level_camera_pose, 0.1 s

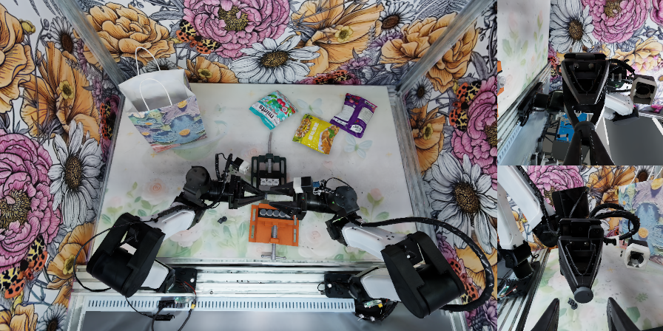R 81 727 177, -99 0 12, 12 19 97, 42. L 41 728 181, 100 3 -9, 5 -98 20, 9. Camera 912, 1 94 35, 100 -1 0
R520682294401500512512519597042 L510682295600503491505402520009

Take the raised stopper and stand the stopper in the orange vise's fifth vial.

L510682295600503490504402519005
